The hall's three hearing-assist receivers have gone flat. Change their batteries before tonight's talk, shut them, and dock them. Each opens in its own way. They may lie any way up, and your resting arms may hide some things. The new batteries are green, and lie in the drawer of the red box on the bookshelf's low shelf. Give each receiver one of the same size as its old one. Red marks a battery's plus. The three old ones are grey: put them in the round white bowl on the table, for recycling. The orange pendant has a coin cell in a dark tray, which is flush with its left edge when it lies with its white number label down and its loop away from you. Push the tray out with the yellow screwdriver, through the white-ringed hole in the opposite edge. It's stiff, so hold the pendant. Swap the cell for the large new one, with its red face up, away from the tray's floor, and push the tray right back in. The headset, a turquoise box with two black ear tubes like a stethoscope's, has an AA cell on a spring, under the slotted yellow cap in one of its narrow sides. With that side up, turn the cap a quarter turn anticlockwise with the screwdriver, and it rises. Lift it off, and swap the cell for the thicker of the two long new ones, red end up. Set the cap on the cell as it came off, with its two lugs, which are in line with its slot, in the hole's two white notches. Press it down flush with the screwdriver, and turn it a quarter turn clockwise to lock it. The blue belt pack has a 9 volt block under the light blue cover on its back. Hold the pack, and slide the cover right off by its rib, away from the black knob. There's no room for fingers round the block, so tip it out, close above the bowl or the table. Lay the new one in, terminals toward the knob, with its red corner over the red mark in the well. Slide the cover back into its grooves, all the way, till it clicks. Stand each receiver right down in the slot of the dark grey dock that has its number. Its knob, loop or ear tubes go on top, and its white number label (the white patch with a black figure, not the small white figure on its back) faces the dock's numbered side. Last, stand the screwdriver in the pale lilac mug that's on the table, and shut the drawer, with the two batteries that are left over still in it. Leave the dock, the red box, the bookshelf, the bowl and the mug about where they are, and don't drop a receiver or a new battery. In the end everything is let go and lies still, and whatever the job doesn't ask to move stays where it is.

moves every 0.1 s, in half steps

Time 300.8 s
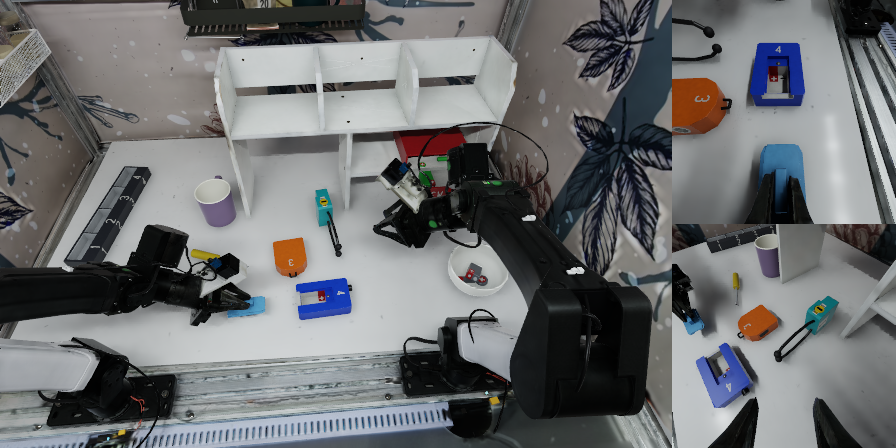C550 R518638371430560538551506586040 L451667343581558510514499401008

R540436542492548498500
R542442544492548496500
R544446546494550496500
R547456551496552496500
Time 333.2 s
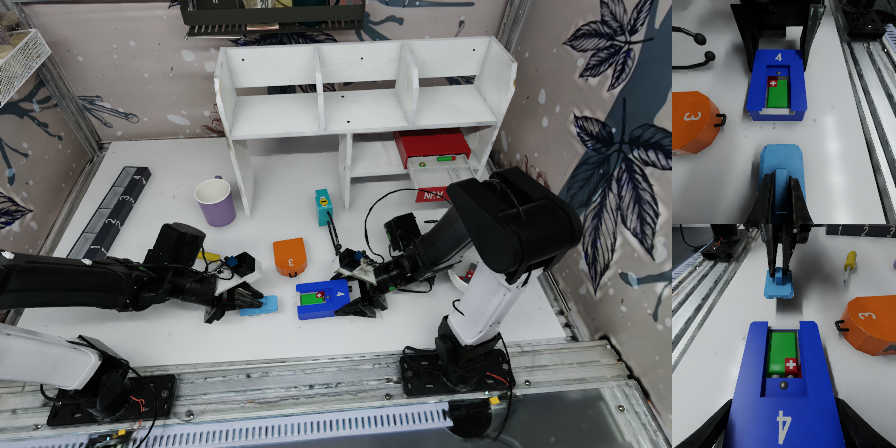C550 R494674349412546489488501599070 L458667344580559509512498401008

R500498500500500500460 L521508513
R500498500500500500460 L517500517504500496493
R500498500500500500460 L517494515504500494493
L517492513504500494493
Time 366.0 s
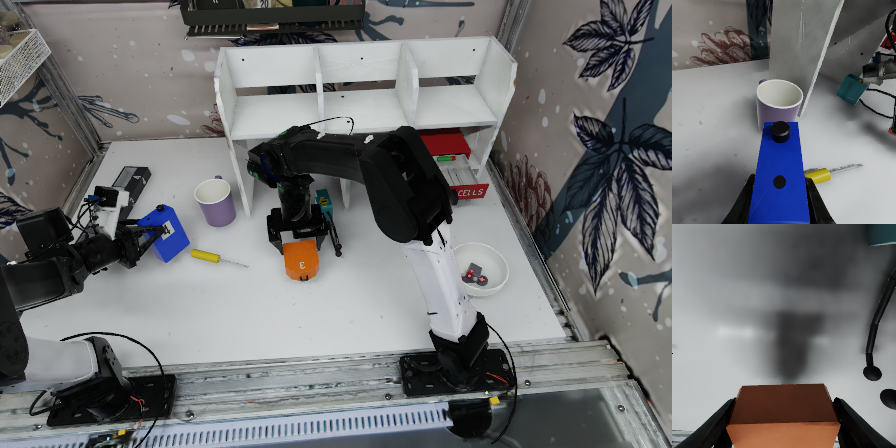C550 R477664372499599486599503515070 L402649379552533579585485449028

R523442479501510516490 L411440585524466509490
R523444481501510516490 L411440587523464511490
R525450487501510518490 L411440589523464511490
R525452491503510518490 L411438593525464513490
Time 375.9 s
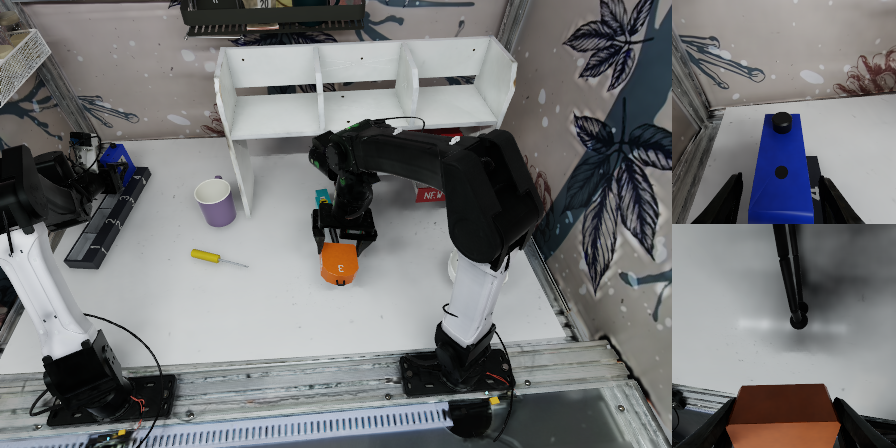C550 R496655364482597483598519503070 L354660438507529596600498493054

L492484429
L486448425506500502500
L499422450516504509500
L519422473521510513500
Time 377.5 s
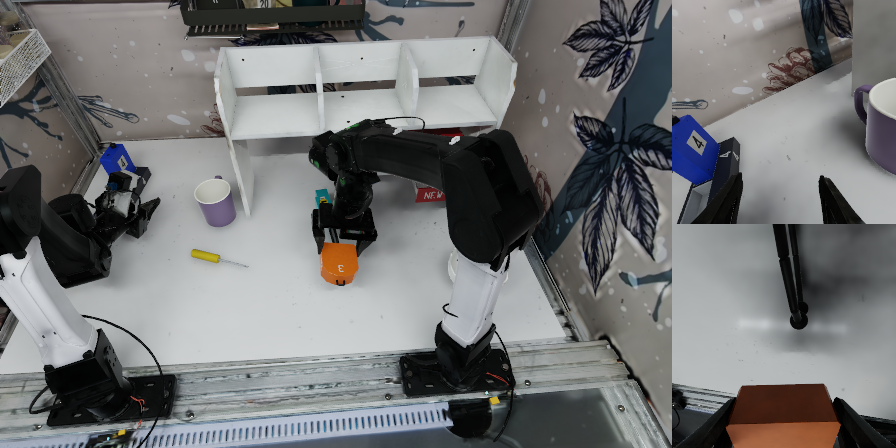C550 R496655364482597483598519503070 L387655408528518594589530467054

L578434460534526530500
L578436458534526530500
L576442458533526528500
L579444456533526528500
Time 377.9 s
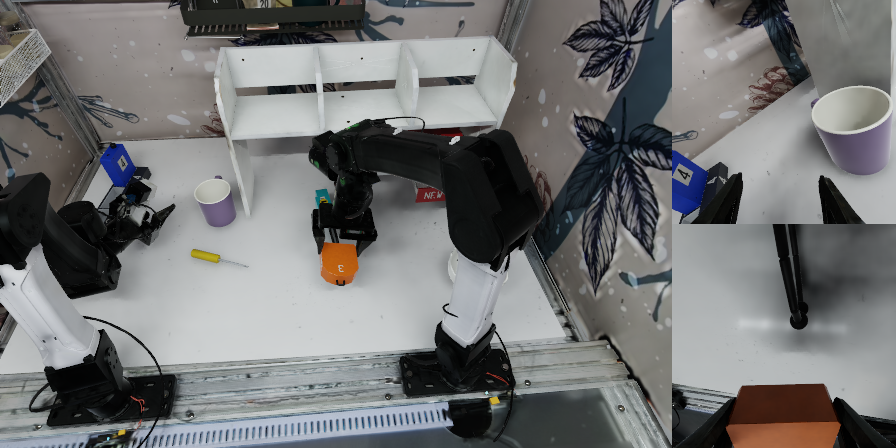C550 R496655364482597483598519503070 L399651401538513592580544460054

L579444456533524528500
L577446456533524526500
L577448456533524526500
L575450456531522528500
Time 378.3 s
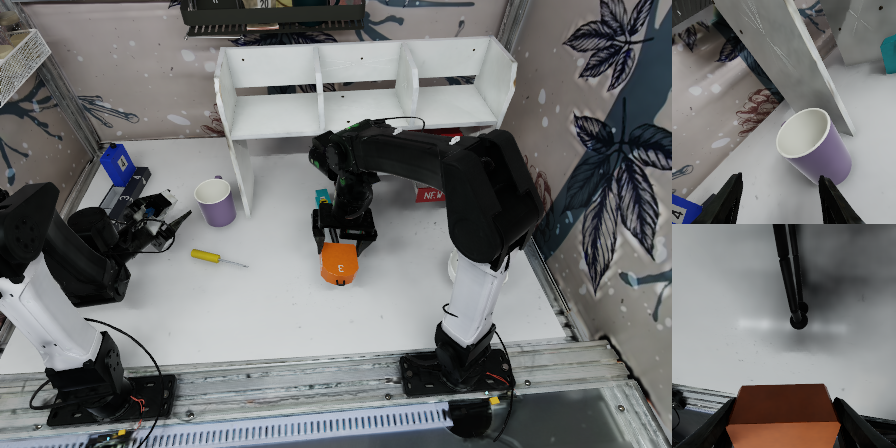C550 R496655364482597483598519503070 L412648394549510587568558455054

L571454456529520526500
L571456456529520526500
L569470456525518525500
L564478457521516523500
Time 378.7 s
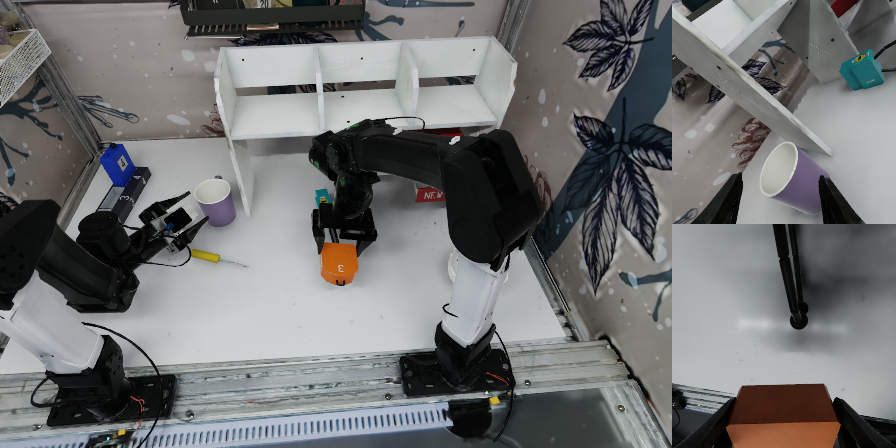C550 R496655364482597483598519503070 L423643388558506581556570455054

L565482455521516523500
L563486455521514523500
L563490455519514523500
L563494455519514523500
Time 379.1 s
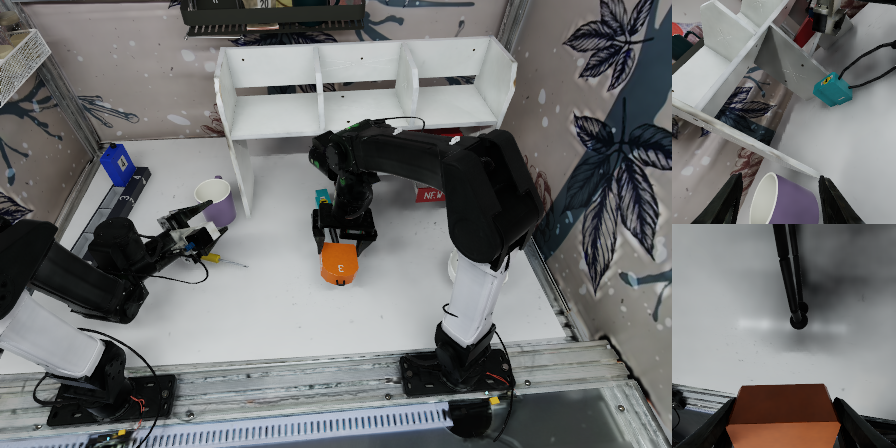C550 R496655364482597483598519503070 L436642380567506574541580456054

L561498455521514525500
L559502455519512523500
L559506455519512523500
L561504455521512523500
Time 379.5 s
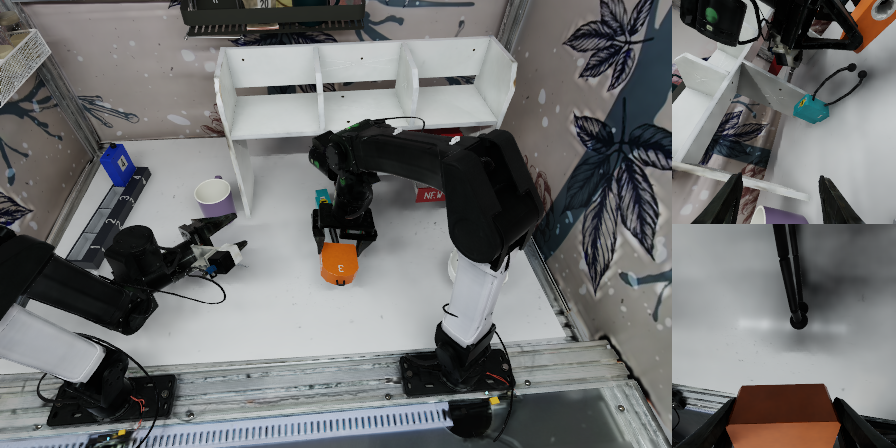C550 R496655364482597483598519503070 L449643371575509565524588460054

L558504457521512523500
L558504457521512523500
L558504457521510521500
L558502459521510521500
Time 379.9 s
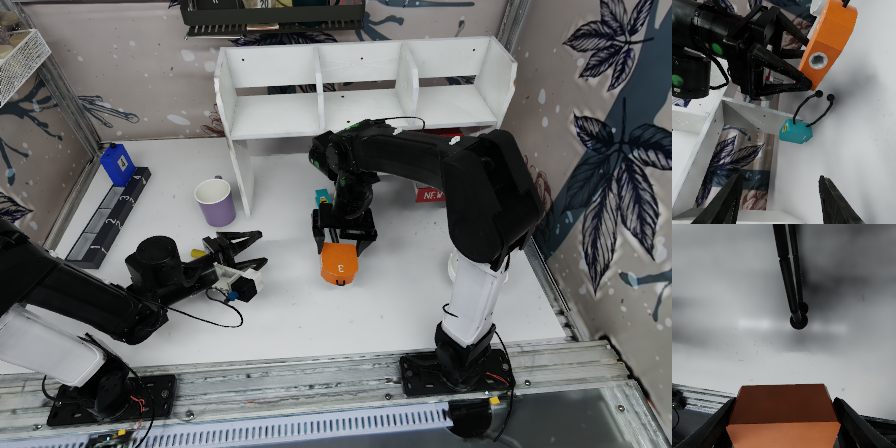C550 R496655364482597483598519503070 L461646361581514557508594466054

L560500463523510521500
L562502467521510521500
L566498470521512519500
L562498473521510517500
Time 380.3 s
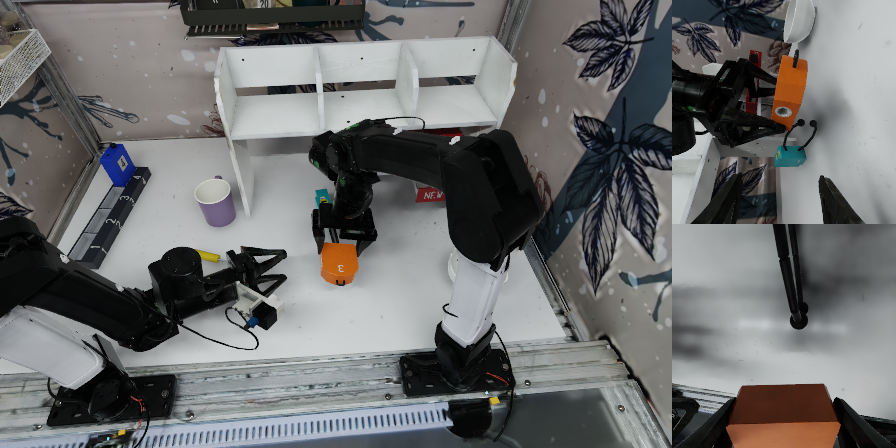C550 R496655364482597483598519503070 L472649353585519550493596475054

L551496479517508515500
L543494484515506513500
L535490490514504509500
L531490492510502507500
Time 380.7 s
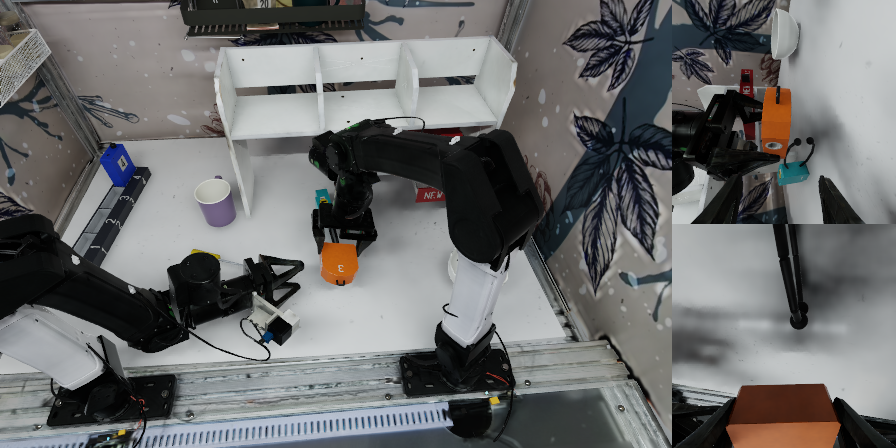C550 R496655364482597483598519503070 L478650349586522546485597481054

L524492493508502504500
L522488495506502502500
L522486497506502500500
L522484497506502498500
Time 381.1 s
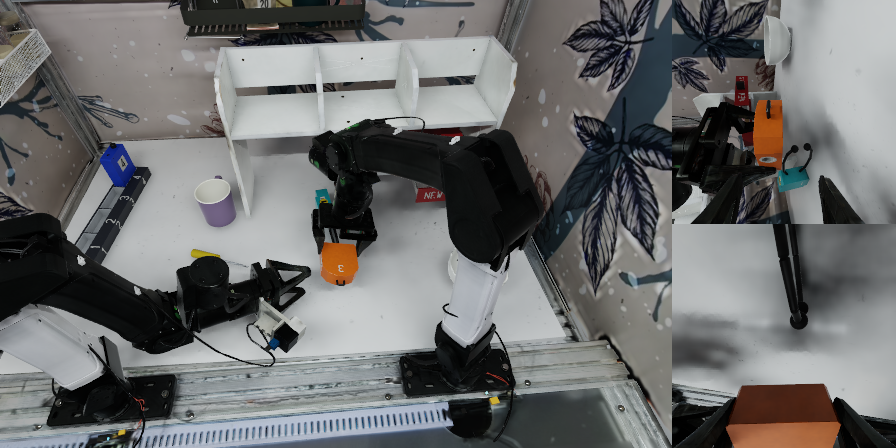C550 R496655364482597483598519503070 L481652347585525545479597485054

L522484497506502498500
L522482497506502498500
L518478499
L514478503
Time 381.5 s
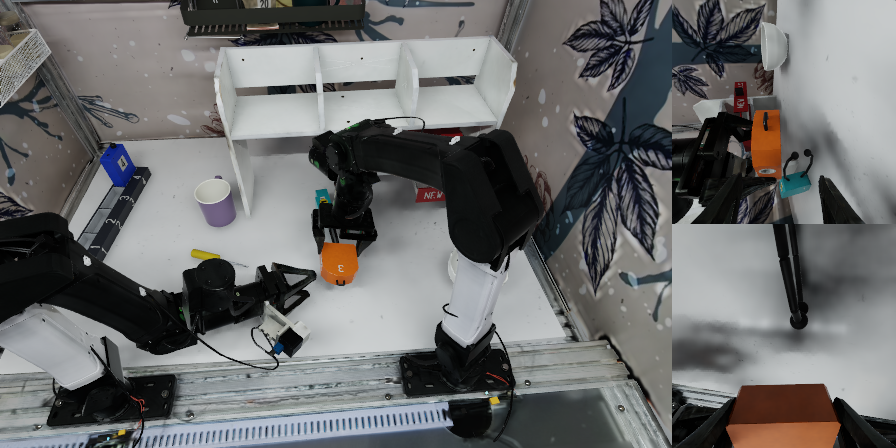C550 R496655364482597483598519503070 L483652345586526544477596487054

L510480505
L508480504
L510480505
L510478505500500494500
L508480504
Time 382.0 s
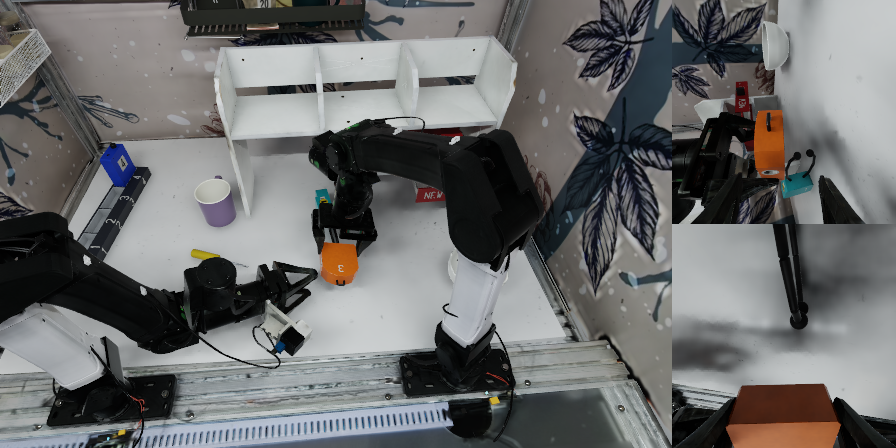C550 R496655364482597483598519503070 L484652346586526545477597488054

L504486502
L500490500
L500490500
L500490500
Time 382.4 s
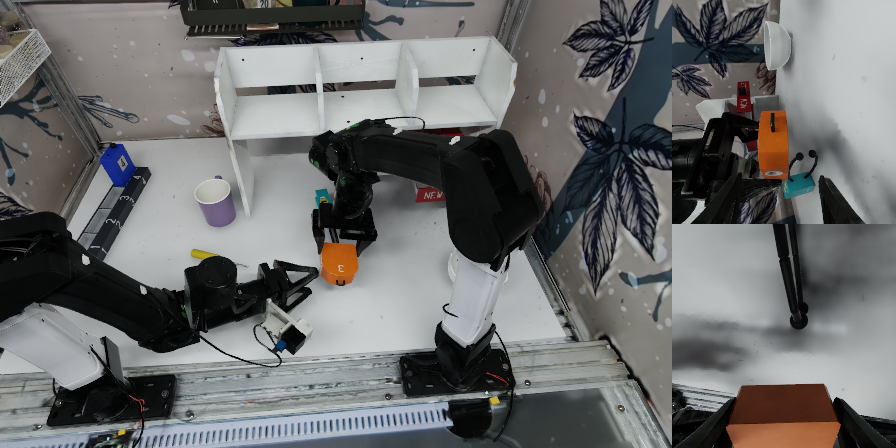C550 R496655364482597483598519503070 L484651346586525545478597488054

L500492500
hold
hold
hold
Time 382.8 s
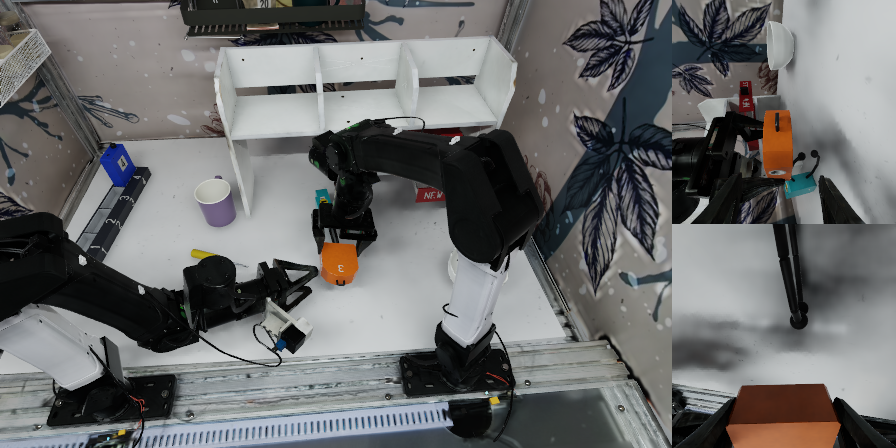C550 R496655364482597483598519503070 L484650346586524545479597487054

L517498513500500496500
L531496524502498492500
L531496524502498492500
L529500522502498492500
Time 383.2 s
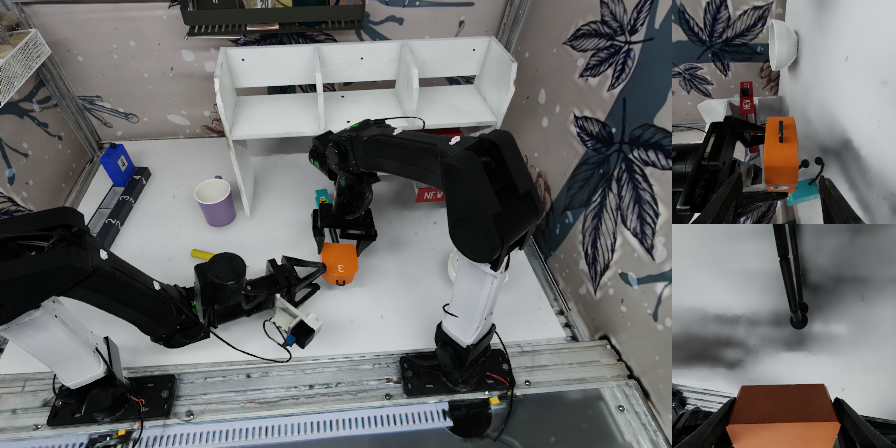C550 R496655364482597483598519503070 L488650348586523545481597487054

L525498519502498494500
L527500519502500494500
L523502517
L517506513500500498500
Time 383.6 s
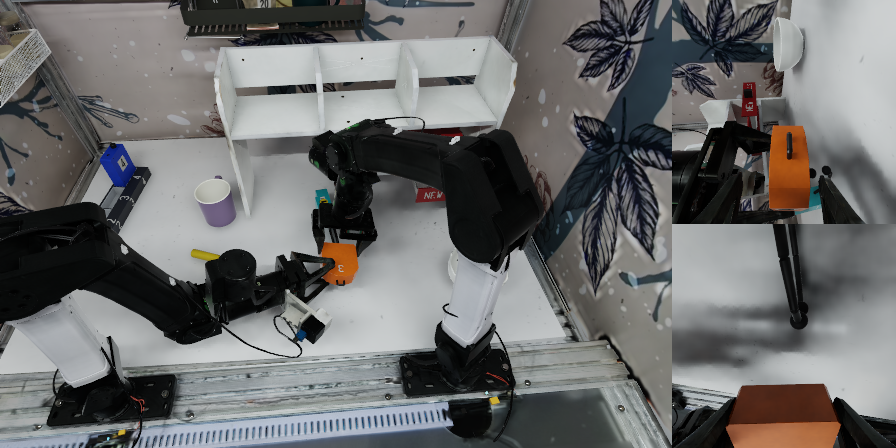C550 R496655364482597483598519503070 L492650350587521545483598488054

L513510513
L513512513
L513518513500500502500
L511516511
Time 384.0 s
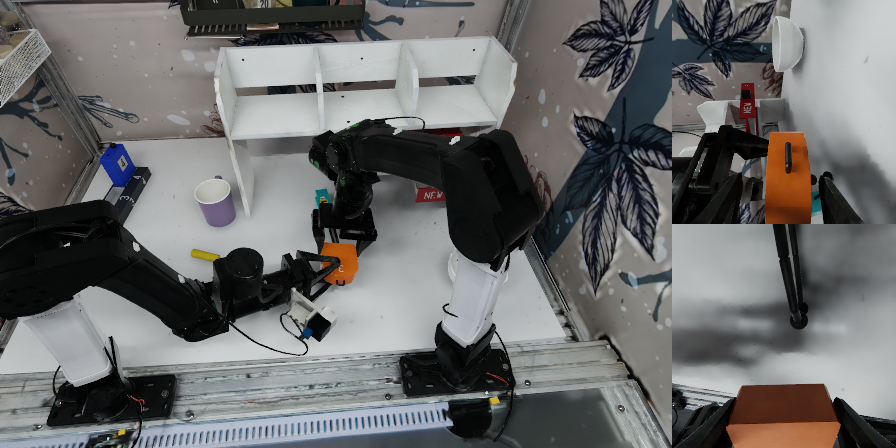C550 R496655364482597483598519503070 L494651352587521545482598488054

L508512508
L504510506
L500510504500500502460
L500508504500500502460
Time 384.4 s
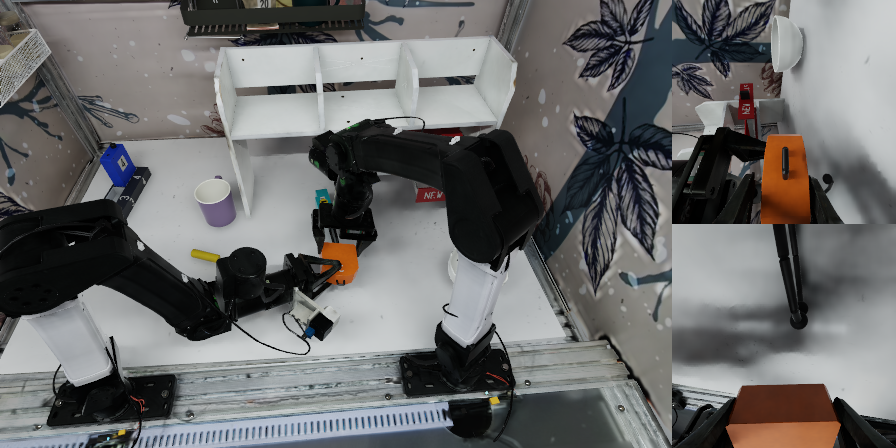C550 R496655364482597483598519503070 L495652352586522545482597487032

L500508504500500502465
L500502504502500498473
L500502506502500498473
L500502504500500498473
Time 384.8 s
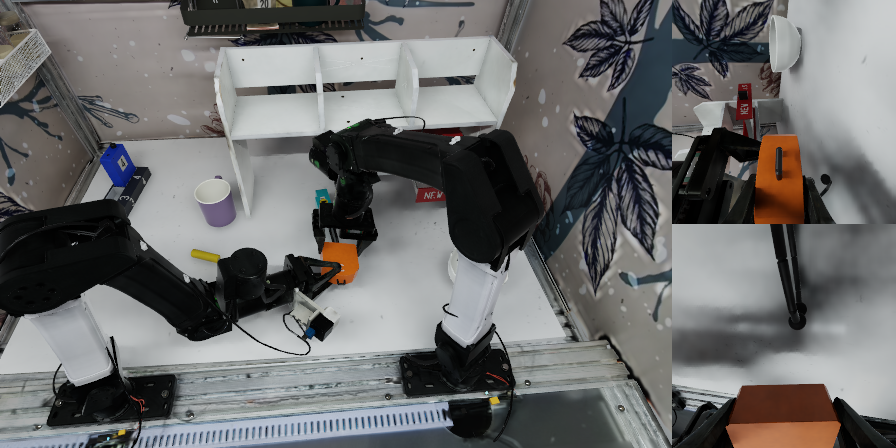C550 R496655364482597483598518503070 L495652352587522545482597487028

hold
hold
hold
hold
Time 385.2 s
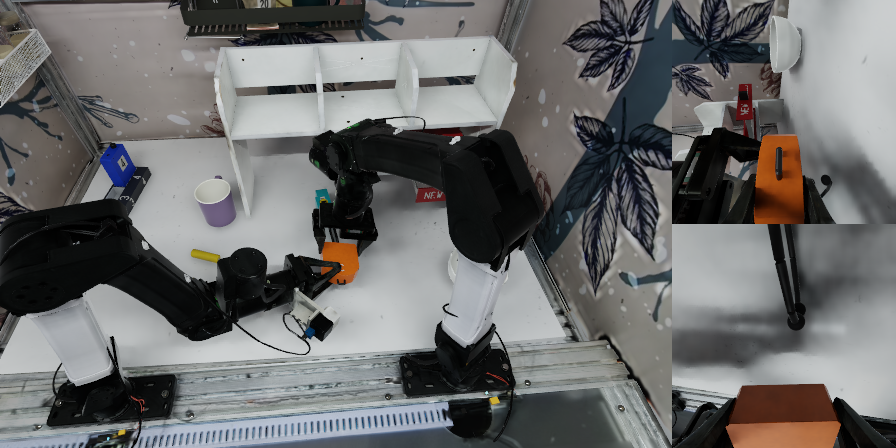C550 R496655364482597483598518503070 L495652352587522545482598488028

R498500498498500502523
R498500498498500502523
R498500498498500502521
L500496498
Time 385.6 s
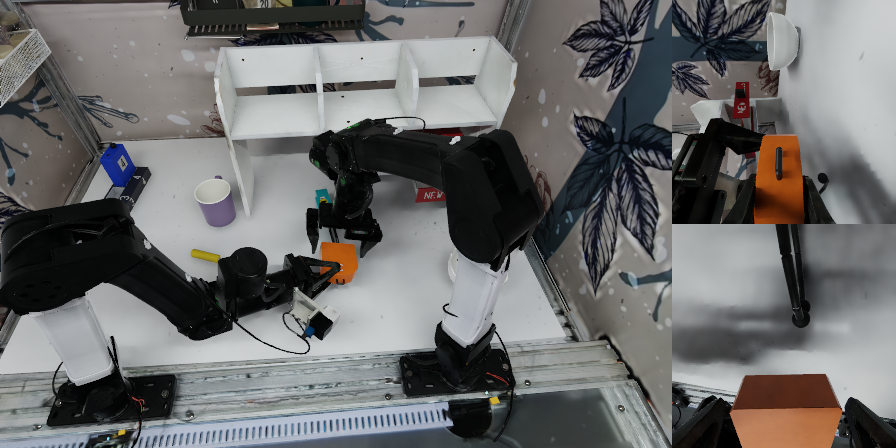C550 R496655363481596482598520502091 L495653353586523545481597487028

L502492496
R504502502 L502492496
R504502502 L502492496
R504502502 L502492498
R506484508 L500494498
R509468517 L500494500
R511454523 L472492492496494494490
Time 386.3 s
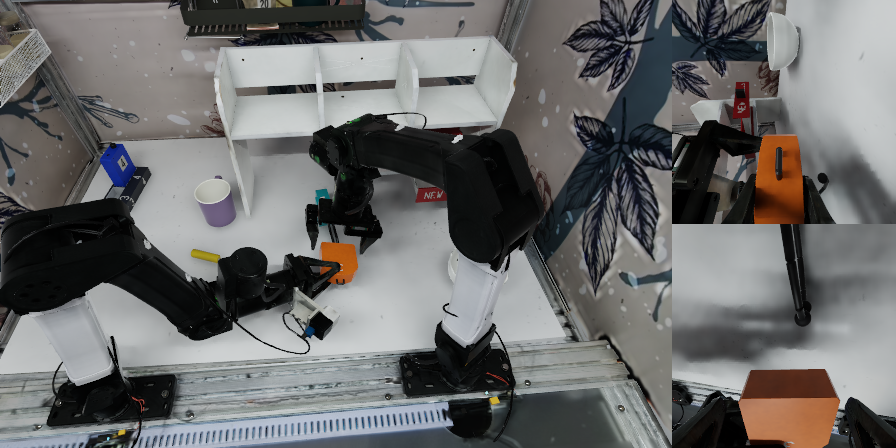C550 R496653364480596482598521502091 L495653353586523545481597486028

R515454523 L443490487491486487490
R515472511496498496500 L439488485491486485490
R512492503496496492500 L432476490491484479490
R508508498496494492500 L432464496490480471490
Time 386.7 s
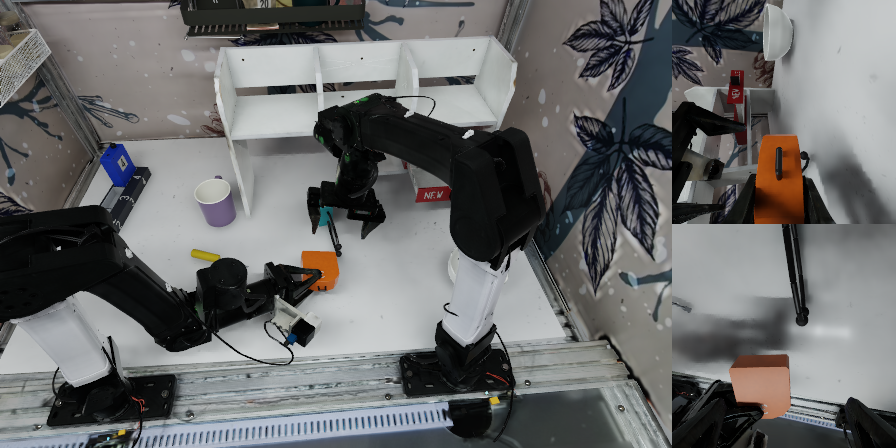C550 R496645368478596485597523503091 L486655350584525548483596480028

R504512500498496492500 L442464499491484473490
R499514514506496492500 L439460513490480471490
R497514526514496493500 L434454528488476469490
R495514526514494493500 L438460527487478473490
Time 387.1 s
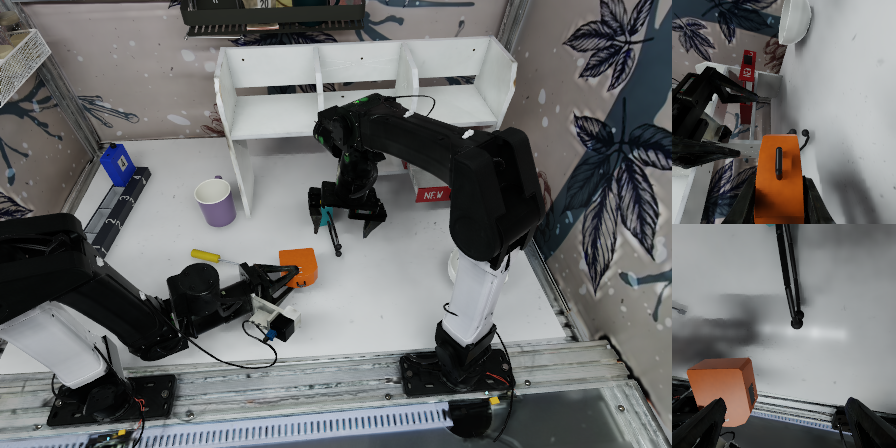C550 R497645369480597487598520504091 L476652350582520554495596472028

R490514532520494495469 L436460531485478473490
R488514533522494495469 L436464535483478473490
R488514531522494495482 L438476533481480477490
R488514531522494495500 L438484531477482479490
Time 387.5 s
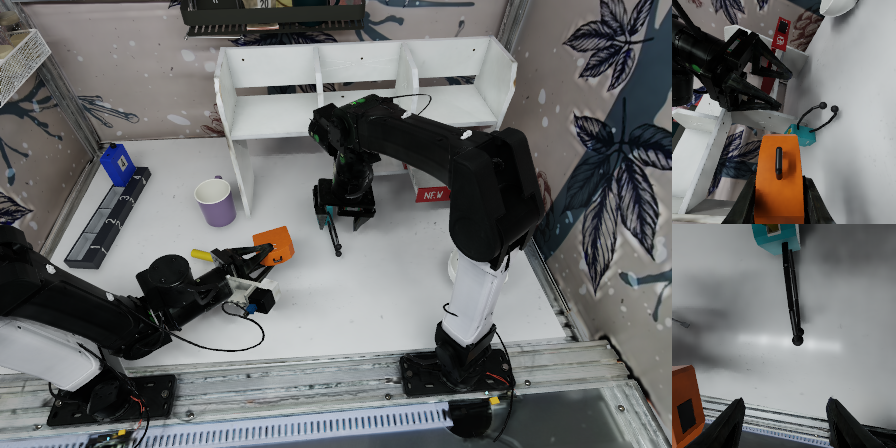C550 R496646373482598495598518507061 L465644357574510566515594469028

R490514532524494493500 L438490531475484479490
R492514530522494495500 L445496525475486483490
R492514532524494495500 L442498527473486482490
R492512534526494495500 L440500527471488482490
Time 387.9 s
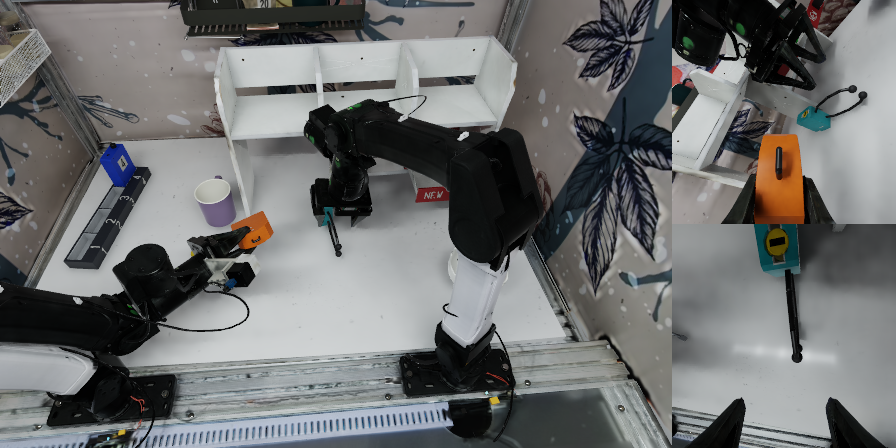C550 R495648377484599505598515511061 L453638364566506575533587464028

R490508532524494495500 L445504525473488482490
R490508534526494497500 L447504525471488482490
R490510536528494498500 L448502527469490480490
R492512532526494497500 L450498527473490481490
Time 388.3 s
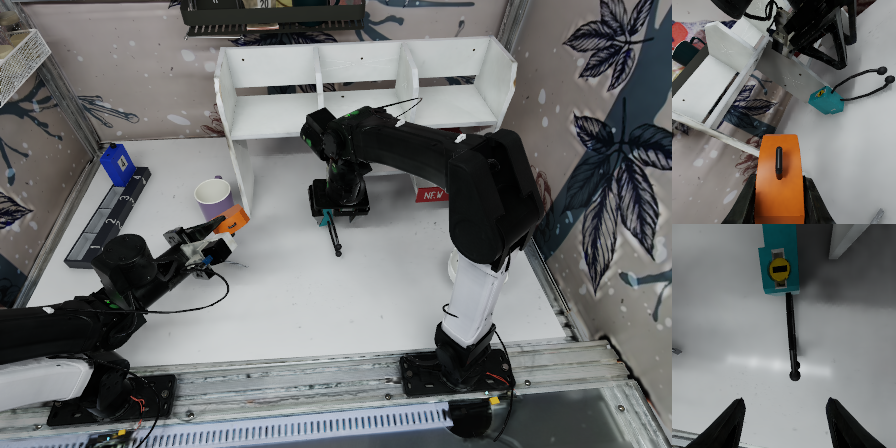C550 R494650381486598514598512515061 L442637369558509581546579459028

R488512533528494498500 L448488531475488479490
R486512537530494498500 L448484533475488475490
R486510535528494498500 L456482530479490477490
R486512537528496498500 L452486529479488475490
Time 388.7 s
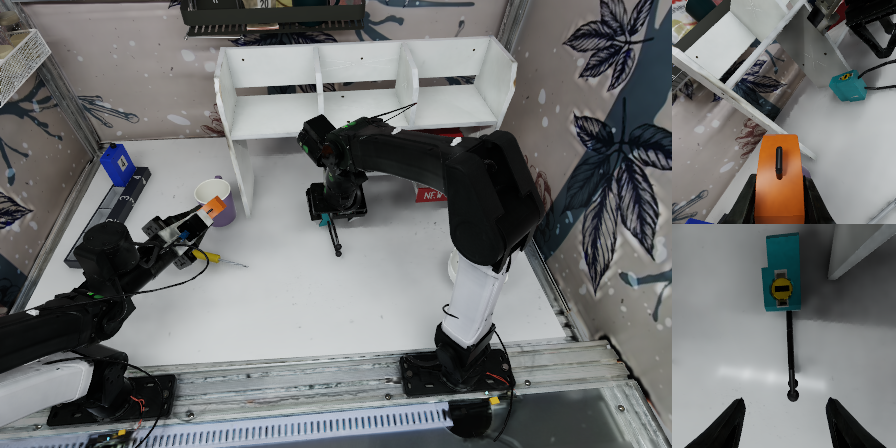C550 R494652384487596523598509519061 L431635375549512586560568457028

R486516541530496500500 L446490529477488475490
R488516535526496499500 L451492525481488477490
R488516537528496500500 L446492527481488475490
R484514541530494500500 L447498525481488473490
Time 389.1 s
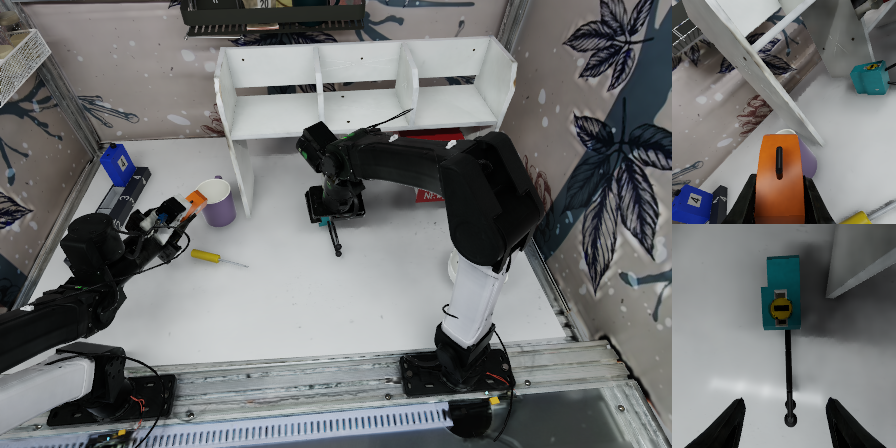C550 R493655387488594530598506520061 L422636379541515590570557458028

R484514537528494500500 L451500525483490475490
R484514537530494500500 L446504527483488475490
R482516541530496500500 L444506527483488475490
R484516537528496500500 L449502525485490477490
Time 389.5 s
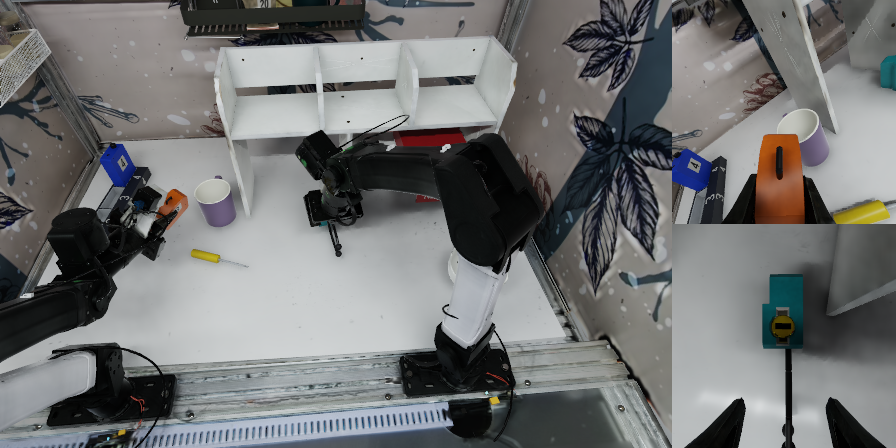C550 R492659391488591540597503524061 L410639382532520592581544462028

R486508531522498499500 L446502527485488475490
R489506521516498499500 L444504529485488473490
R491506516512500499500 L448504527485490477490
R491508510508500498500 L442504529485488475490
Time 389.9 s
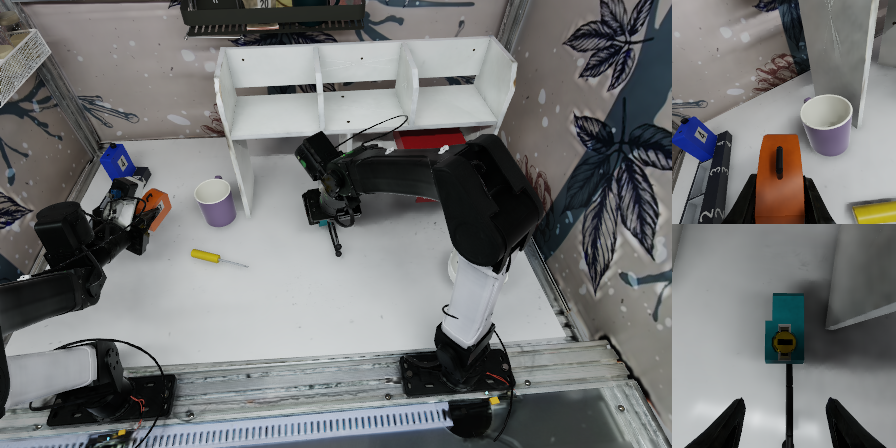C550 R491658394487588546597502525061 L398642387523526594591528470028

R494510506506500498500 L440504531485486475490
R494510506 L446506529485488477490
R496510504 L442512529483488475490
R498510504 L440512527483488475490
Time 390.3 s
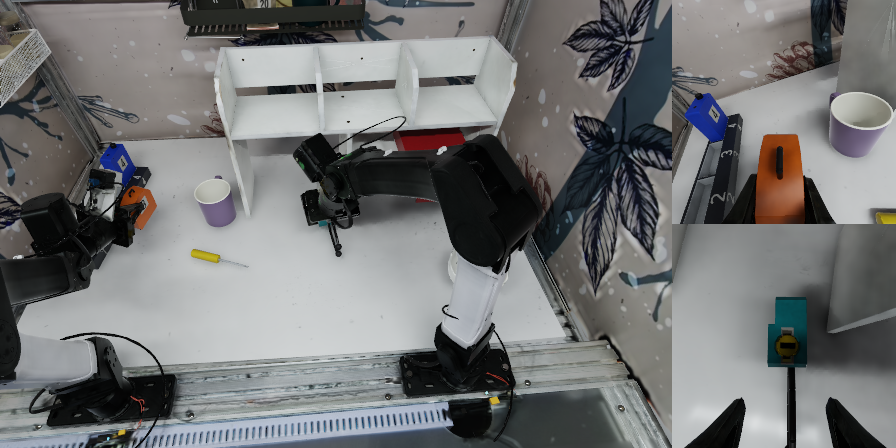C550 R491659395487587548597501525061 L387644391516531594596516478028

R500508502 L445512525483488477490
R500506500 L453512523485490479490
L463512520487492479490
L465514518487494481490
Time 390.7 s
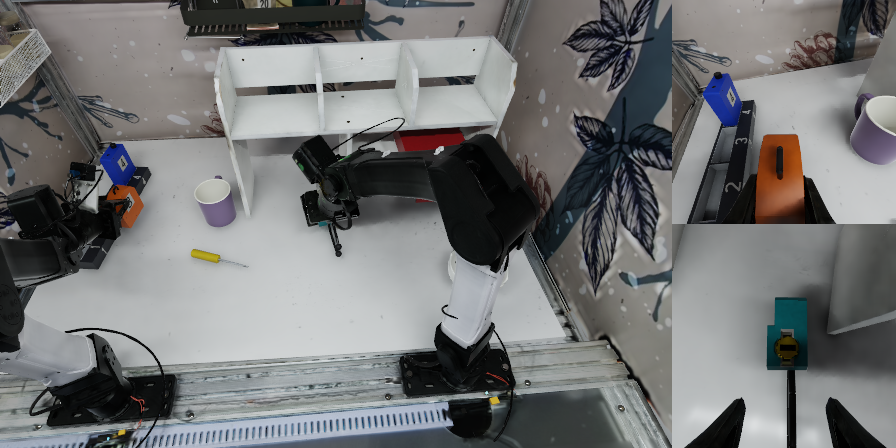C550 R490660395487587549597500525061 L378646394511537592599505487028

L475510513491496485490
L481506511493498488490
L485504511493500490490
L485504511493500490490
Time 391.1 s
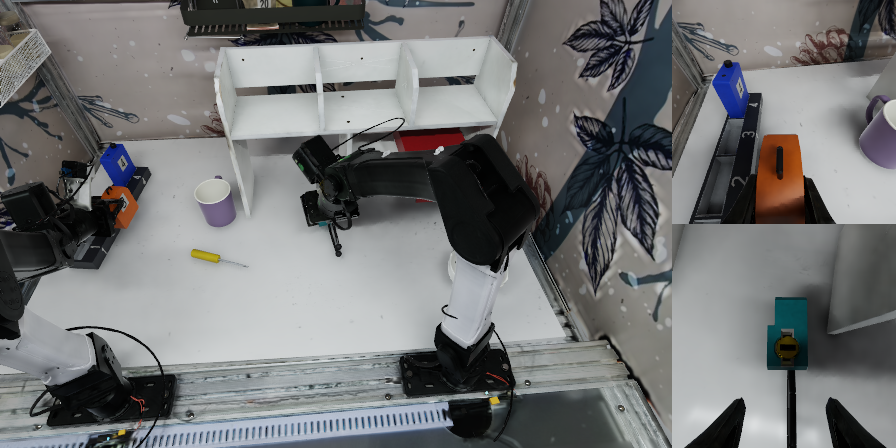C550 R490660395487587548597500525061 L375647395509540591600500490028

L485504511494500492490
L487506509494500492490
L485508509494500492490
L485504509494500492490
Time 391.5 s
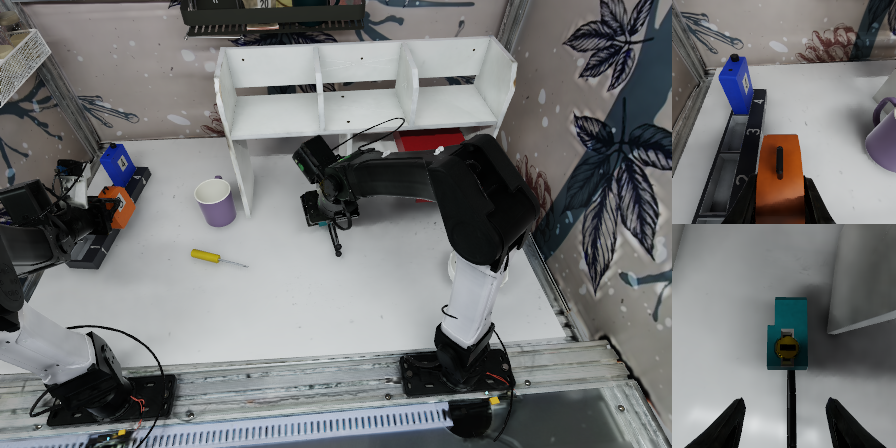C550 R490660395487587548597500525061 L372648396508542590600497493028

L491500510496502494490
L498498508498504494490
L502500506498504496490
L502502504498504496490
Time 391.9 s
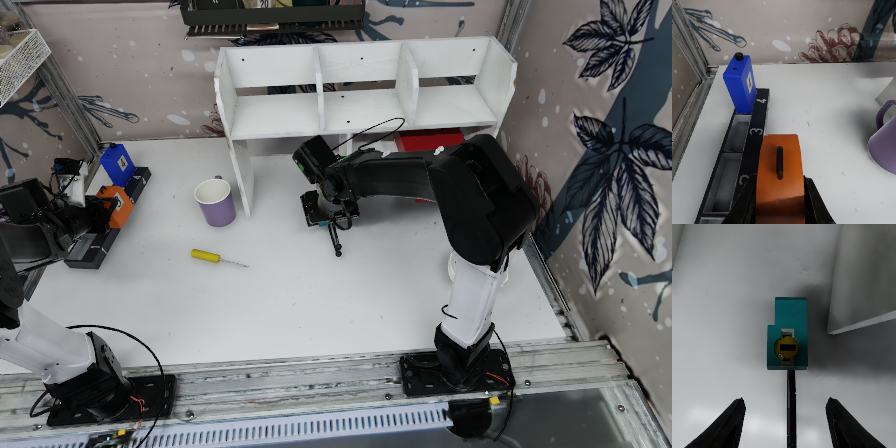C550 R490660395487587548597500525061 L371648397507543590600495495028

L502502504
L502500504
L502500504
hold
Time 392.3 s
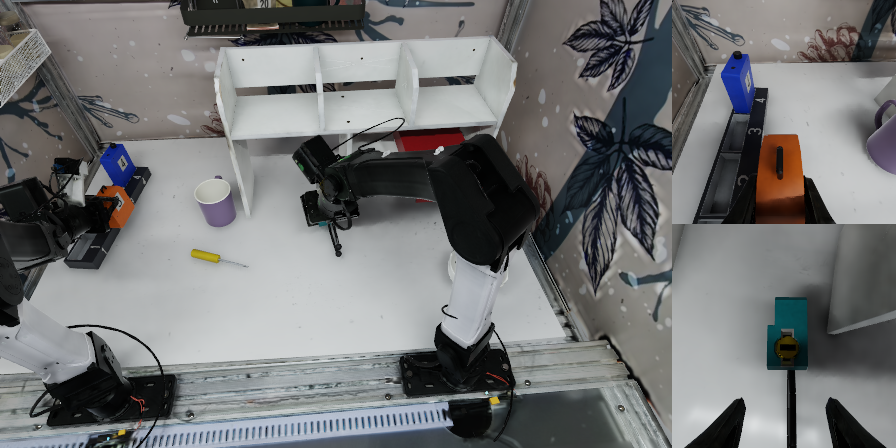C550 R490660395487587548597500525061 L371648397508543590600494494028

hold
hold
hold
hold
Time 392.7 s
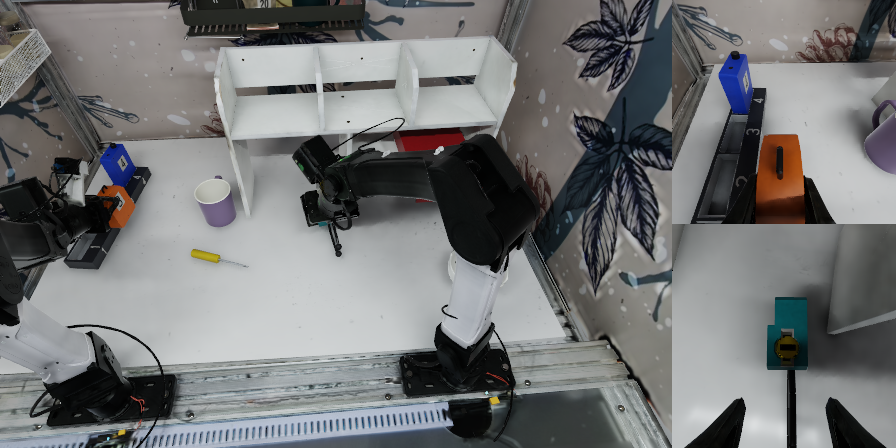C550 R490660395487587548597500525061 L371648397509543590600493493028

hold
R502504508 L485504523500500498490
R503510516 L469508546
R501512524 L456510566502500494490
R498510530500502502500 L454506570504500494490
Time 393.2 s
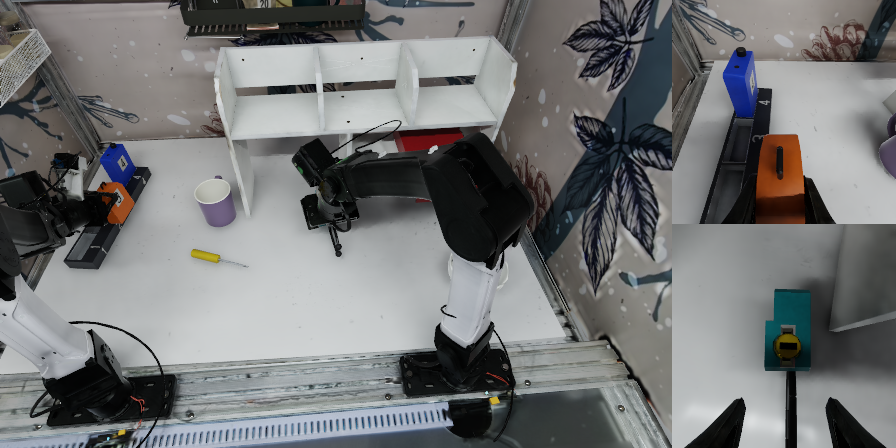C550 R491663395489588546597498526061 L366652404511545588599490493028

R494502536504502504500 L458500570506500496490
R490494542506504506500 L460496570506500496490
R484486545510502509500 L462498566506500496490
R483484549509502511500 L463502560506500494490
